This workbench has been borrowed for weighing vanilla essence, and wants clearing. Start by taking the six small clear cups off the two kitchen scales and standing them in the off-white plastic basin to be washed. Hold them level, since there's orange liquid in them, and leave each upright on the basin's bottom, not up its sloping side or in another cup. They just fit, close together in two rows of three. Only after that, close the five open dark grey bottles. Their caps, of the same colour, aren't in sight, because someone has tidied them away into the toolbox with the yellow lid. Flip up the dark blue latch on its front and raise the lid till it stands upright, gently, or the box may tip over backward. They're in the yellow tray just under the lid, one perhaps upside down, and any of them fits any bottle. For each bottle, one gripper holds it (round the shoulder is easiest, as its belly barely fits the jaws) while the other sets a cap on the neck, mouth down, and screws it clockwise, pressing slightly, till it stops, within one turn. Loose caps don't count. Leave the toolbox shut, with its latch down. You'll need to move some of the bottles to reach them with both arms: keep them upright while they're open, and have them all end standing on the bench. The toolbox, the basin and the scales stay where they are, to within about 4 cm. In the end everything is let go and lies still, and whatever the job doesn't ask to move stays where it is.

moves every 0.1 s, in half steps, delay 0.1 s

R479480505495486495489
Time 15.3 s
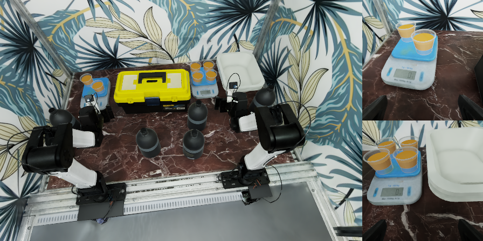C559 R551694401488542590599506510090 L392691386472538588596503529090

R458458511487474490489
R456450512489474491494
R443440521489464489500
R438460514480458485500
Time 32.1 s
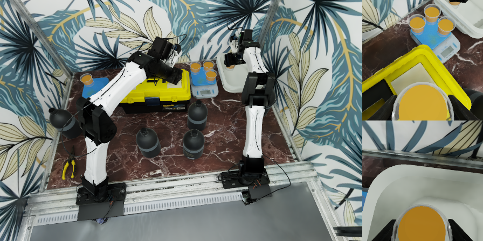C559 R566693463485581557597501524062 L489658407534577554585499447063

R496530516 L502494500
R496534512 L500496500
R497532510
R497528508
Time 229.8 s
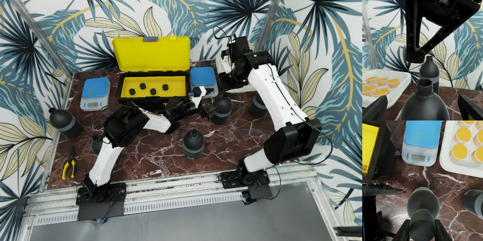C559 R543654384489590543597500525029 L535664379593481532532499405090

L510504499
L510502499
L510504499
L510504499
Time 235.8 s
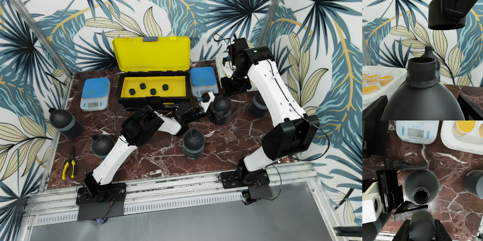C559 R546656375494596526597500524029 L546676382593479530530499405089

L500504500
L500504500
R492512517 L500504500
R486522530500498500500 L500502500
R483524536
R484526532
R489522523506498501500
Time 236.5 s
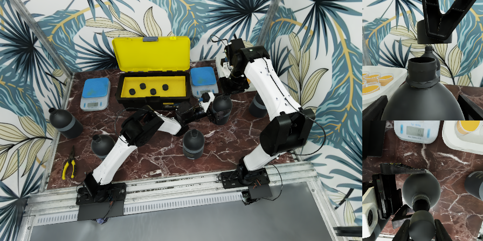C559 R546660378495597523597500524029 L546676382593479530530499405089

R492520515
R493524509
R493524507
R495524505
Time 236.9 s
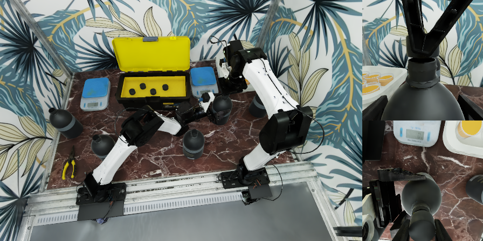C559 R545663380495597524597500524029 L546676382593479530530499405089

R496522503
R496514503504514501500
R497510504504530501500
R497504504504542499500
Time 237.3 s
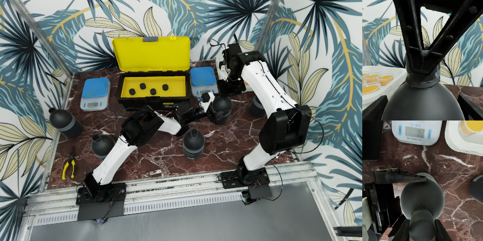C559 R545666380495597524598501519029 L546676382593479530530499405089

R497504504504548499500
R499504504504552499500
R499504504504554499500
R500504502502554498500
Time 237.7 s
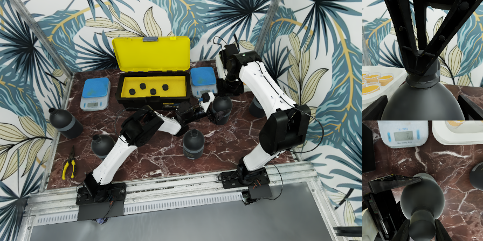C559 R544666380501597525600500496029 L546676382593479530530499405089

R500504502502554498500
R500504502502556498500
R500504502502556498500
R500504502500556498500
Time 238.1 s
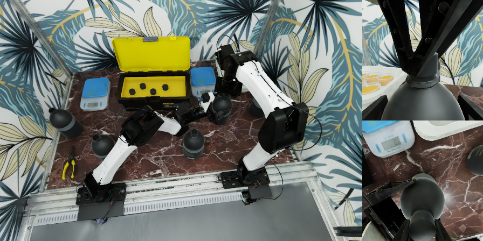C559 R544666380507597524596500470029 L546676382593479530530499405089

R500504502500556498500
R500504502500556498500
R502504500502556498500
R502504500503556496500
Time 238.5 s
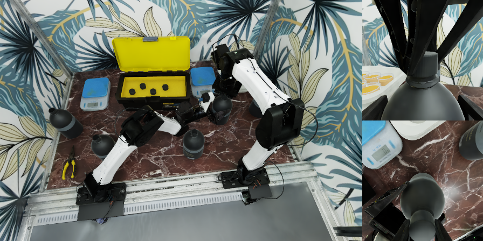C559 R544666380513597521584500446029 L546676382593479530530499405089

R502504500501556496500
R502504500501554496500
R502506498501554496500
R502506498503540494500
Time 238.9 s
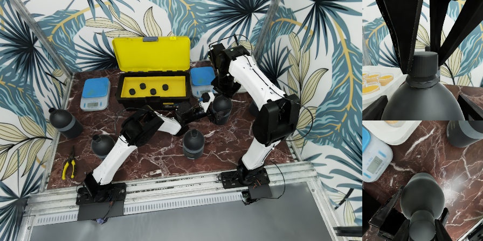C559 R543666380517597516567501426029 L546676382593479530530499405089

R502506500501524494500
R502506502501512494500
R502504502501506494500
R502504502501502494500
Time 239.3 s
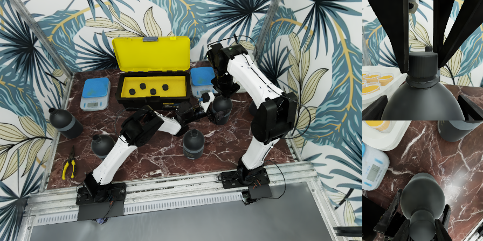C559 R543666380518597515559501420029 L546676382593479530530499405089

R502504502501502494500
R502504502
R502504502
R502504502
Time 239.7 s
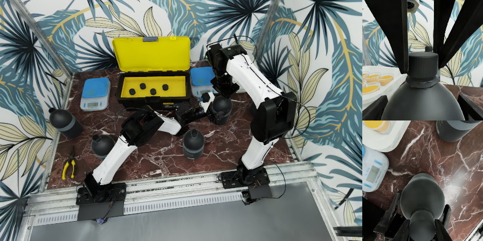C559 R543666380520597515559500419029 L546676382593479530530499405089

R502504502
R502504502
R502504502
hold
R502504502500498498516
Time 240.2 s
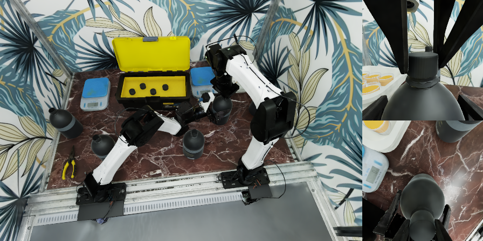C559 R543666380521597515559500419029 L546676382593479530531499405089

R502504500498498498516
R502502498498500500510
R503494492
R503490492
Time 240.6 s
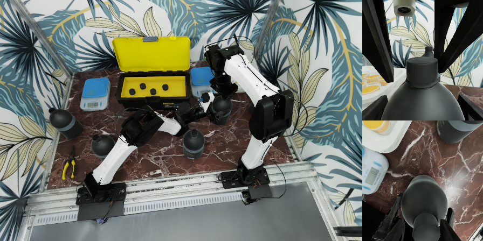C559 R543668381522597515559499419043 L546676382593478530531499405089

R501490492
R501490492
R501490492
R501488492492494513500
R501488492483488524500
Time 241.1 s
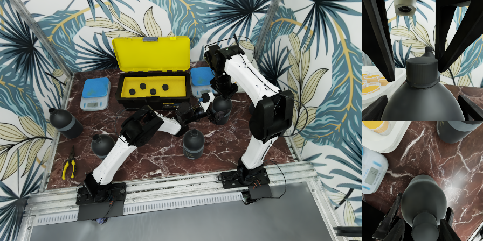C559 R543668381521597514559499419043 L546676382593478530531499405089

R497488496473484535500
R490488499471480541500
R482500498472440529500
R479512493476400517500
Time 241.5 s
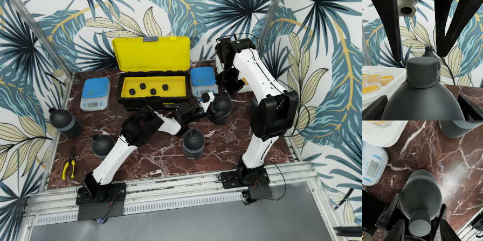C559 R546664381506600506566500425043 L546676382593479530531499405089

R479512493483372508500
R482508500489358505500
R485508504494352503500
R487508504494348503500
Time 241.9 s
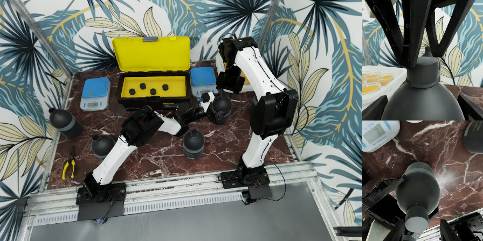C559 R546664380503600502597498478043 L546676382593479530531499405089

R487508504496346503500
R487508504496346503500
R487508504496346503500
R489508505496346501500
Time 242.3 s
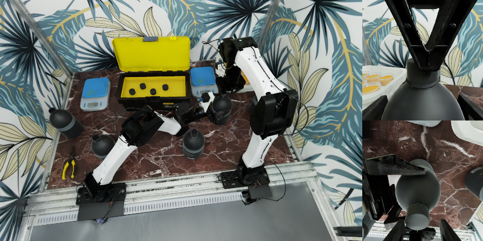C559 R546664380503600502591497540043 L546676382593479530531499405089

R489508505496346501500
R489508505496346501500
R489508505496388503500
R489508505496430503500
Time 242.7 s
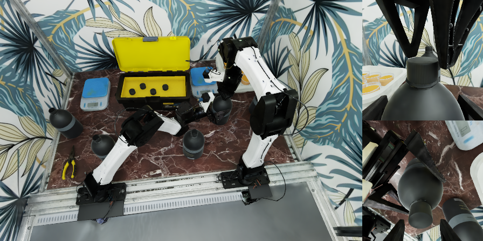C559 R546664381502600502543497590043 L546676382593479530531499405089

R489508505497464504500
R489508505497482504500
R489508505497490506500
R489508505497496506500
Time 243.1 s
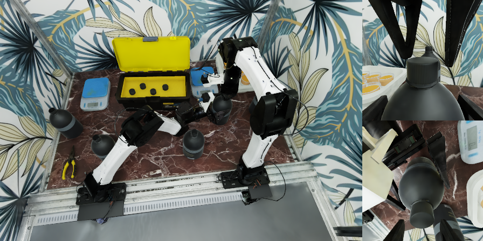C559 R546664382502600502522497597043 L546676382593479530531499405089

R489508505
R489508505
R491506505
R496502503
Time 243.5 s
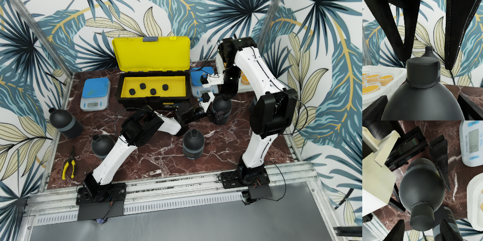C559 R545665382501600501520499598043 L546676382593479530531499405089

hold
hold
hold
hold
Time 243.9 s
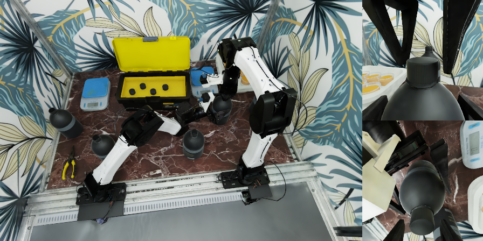C559 R545666382500600501520499598043 L546676382593479530531499405089

hold
R498498500500500498495
R496498499500500498495
R498504500500500498490
R498512498500500498490
R498516498500500498490
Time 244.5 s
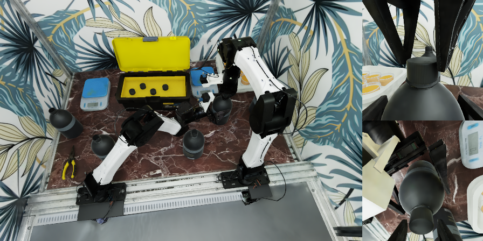C559 R545665382499600501521499598034 L546676382593479530531499405089

R500516498498540498490
R500514498498580500490
R500514498498612500490
R500516498498628500495
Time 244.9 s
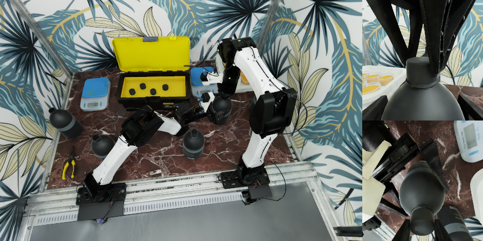C559 R545666382499600501546499589029 L546676382593479530531499405089

R500516498498638500495
R501516496496642499495
R501516496496644499505
R501518496496646499500
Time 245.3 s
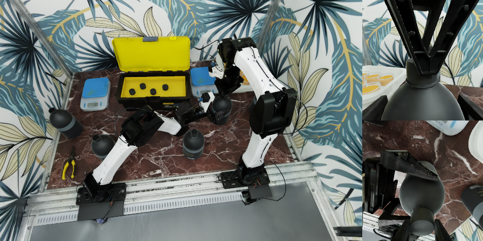C559 R545666381500600502587500550029 L546676382593479530531499405089

R501518496496648499500
R499518496496654499500
R498518498496616499500 L500496502504496501506
R498518498496574499500 L498476500509496493500
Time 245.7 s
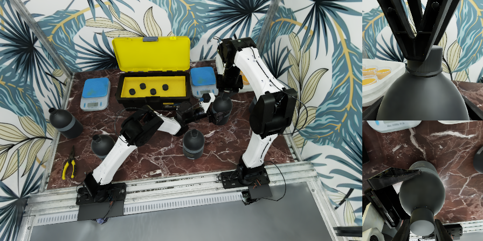C559 R544666379501600501599500486029 L546680381595484528527496404087

R500518502498552500500 L497476504509494493500
R499518504498540500500 L497476506507494493500
R499518504498532500500 L497476506507494493500
R498518502498526500500 L497476506507494493500
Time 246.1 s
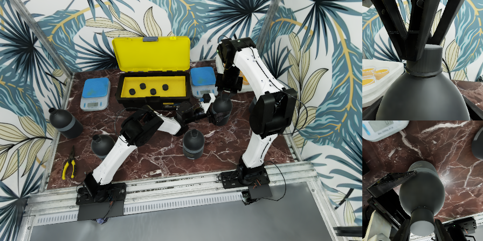C559 R544666379501600501596499472029 L546680381595484527527497404086

R498516502498520500500 L497476506507494493500
R498516502498514500500 L497478506507494493500
R498516502498512500500 L497478506507494493500
R498516500496508499500 L497478506507496493500
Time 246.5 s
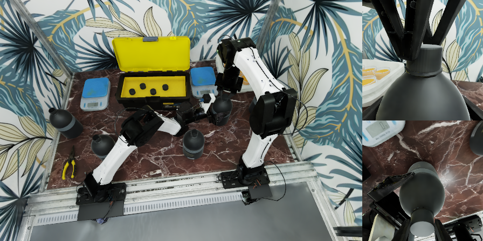C559 R544666379501600501594499466029 L546680381594484529529497404086

R498516500496506499500 L497478504507498493500
R498516500496506501500 L497478504507498495500
R498516500496504501500 L497478504507498495500
R498516500 L497480504505500495500
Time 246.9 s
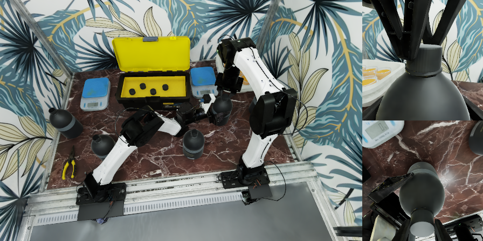C559 R544666380501600501594499465029 L546680381594483530530497404086

R496516499 L497480504505500495500
R496516499 L497480504505500495500
R496516499 L497480504505500495500
R496516499 L497480504505500495500
R496516499 L498482502505500495500
R496516499 L500480500505500495500
R496516499 L500482498504500497500
R496516499 L500482498
R496516499 L500482500
R496516499 L500482500
R496516499 L500482500
R496516499 L500484498
R496516499 L500484500
R496516499 L500484500
R496516499 L500484500
R498516500 L500484498
R498516500 L500484498
R496516499 L500484500
R496516499 L500486500
R496516499 L500486500
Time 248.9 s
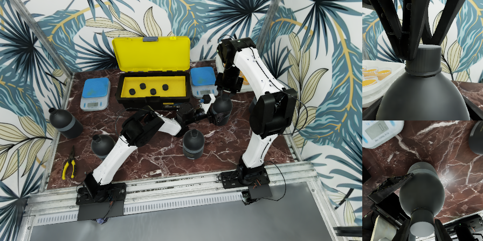C559 R544666380501600501594499465029 L546680381594483530530498405086

R496516499 L500486498
R496516499 L500486500
R496516499 L500486500
R496516499 L500486500
R496516499 L500488498
R496516499 L500488498
R496516499496502501516 L500488500
R496516499496502501516 L500488500
R498514500496500499511 L500490498
R504500499 L501498492
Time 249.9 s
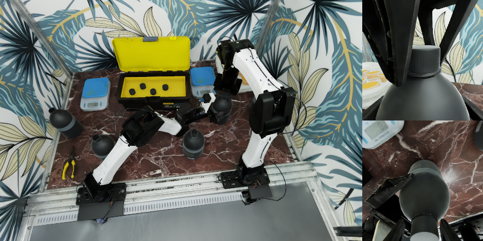C559 R543669380499600499592500461044 L546678382593481532532499405086

R506490497503496496500 L501502490498508500500
R506490497503496496500 L502502488498508500500
R506490497 L501504490498506500500
R506490497 L501502490
R506480499 L501502492
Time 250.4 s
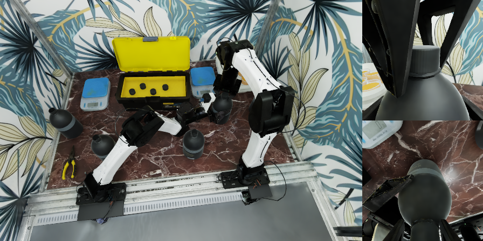C559 R543669380500600499592500462044 L546678382593481531531499405086

R508470499 L499504496
R506472501504460501500 L498504498
R504480499502420498500 L498506500
R504490497500388498500 L498508502
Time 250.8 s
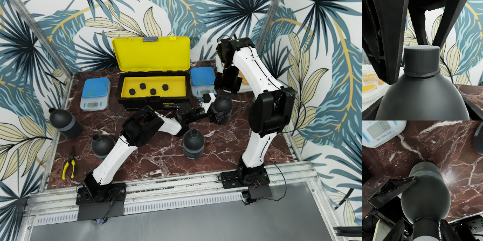C559 R543667380500600500597500475044 L547677381594480529529499404086

R503490496500370498500 L498508502
R504490499502362500500 L498508502
R502490500502358500500 L500508502
R502490500502356500500 L500508502
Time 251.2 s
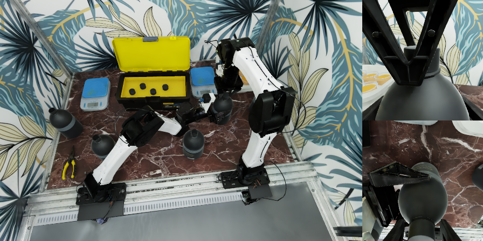C559 R544667381500600500593500537044 L546677381594480529529499404086

R500490498502354500500 L500506502
R500490498502354500500 L500506502
R500490498502354502500 L498506502
R500492498502394502500 L500504502
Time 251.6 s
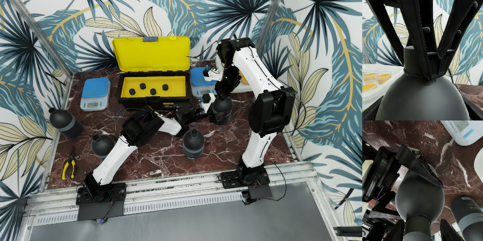C559 R545667382501600500547499588044 L546678381594480529530499404086

R498490498502434502500
R498490498502466502500
R498490498502484502500
R498490498502492502500
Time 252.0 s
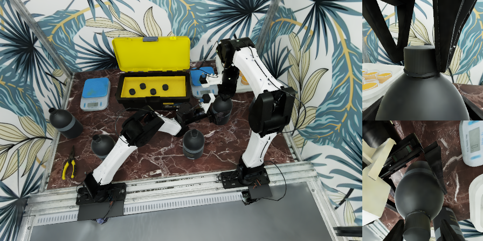C559 R545667383501600500522500598044 L546678381593480530530499405086

R498492498
R498492498
R498492498
R496494497
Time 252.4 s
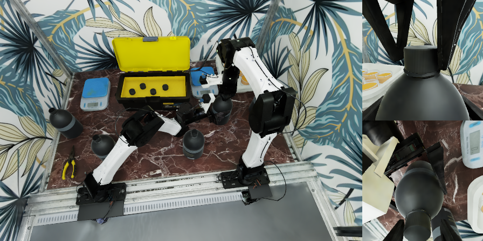C559 R545666382501600501520499598044 L546678381593480530530499405086

R496496497
hold
hold
hold
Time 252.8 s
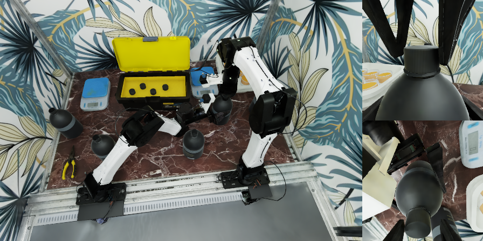C559 R545665382501600501520499598044 L546678381594481530530498405086

hold
hold
hold
hold
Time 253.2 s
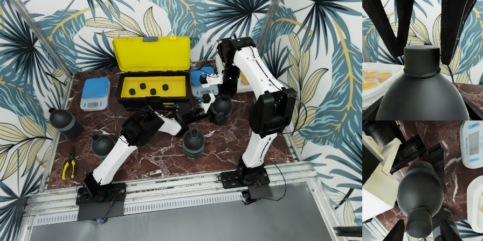C559 R544665382500600501520499598044 L546678381594481530530498405086

R500500500500502500493
R500502500500500500493
R500502500500500500487
R500502500500500500487
R502502502500500500487
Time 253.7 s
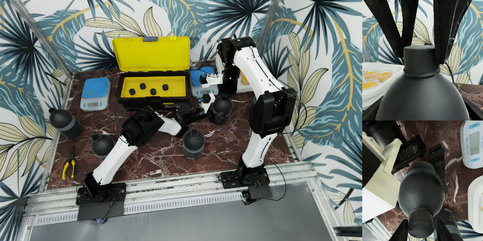C559 R544665382500600500520500598032 L546678381593481530530498405086

R501502504502500500487
R501500504502500500493
R499500504502500500493
R499504504502500500493
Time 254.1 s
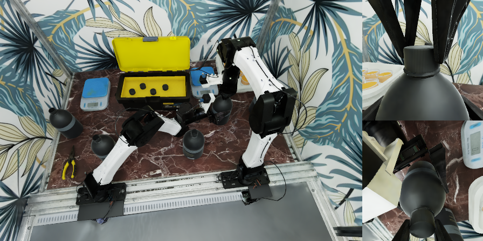C559 R544665382500600500520500598029 L546678381593481530530498405086

R499506504
R499506504502544500490
R499506504502590500490
R499506504500630500490
R497506510504662501490 L496498512502492500500
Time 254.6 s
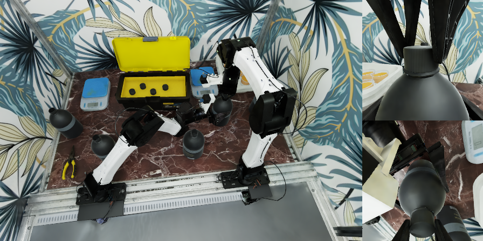C559 R545665379503600497536502593029 L547679378595481523523498403087

R493506519508684503490 L493496521500486500500
R495506526512706504490 L492498527500482500500
R497506526512724502490 L492498527500482500500
R497508526512736502490 L493498523500484500500
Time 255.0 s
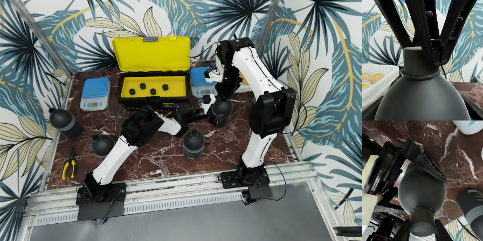C559 R545665378503600496575501566029 L547678378596481523523498403088

R497508526510754501490 L493498523500484500500
R497508526510778499490 L493498523500486500500
R499508524510796499490 L493498519500488500500
R499508520506810501490 L497498506
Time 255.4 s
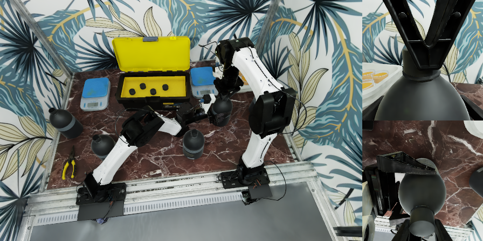C559 R544665378502600497595498531029 L547678380594481527527498404089

R502510518506828501490 L497498506502496500506
R503510521506850499490 L497500506
R505510521504868497490 L497500504
R510510515501870496490 L501510492498508502500
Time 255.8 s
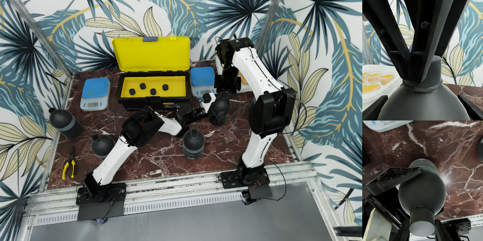C559 R542666379499600499596501473029 L546674382591477534535501406086

R510508501496818499490 L511558477486520512506
R506506499494766499490 L522610469479526523500
R506506501496714497490 L526622467476528527506
R506506501496662497490 L524618469478526527506
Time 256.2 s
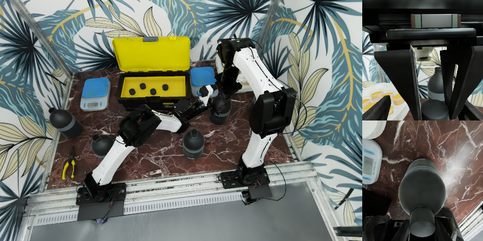C559 R541666380499600500528500404029 L544663385587467537540503408080

R508504501498612498490 L522608471481524526500
R508504501498566498490 L518578474487520519506
R506504497496534497490 L510550483492512513500
R504504497497520496490 L507536491495508509506
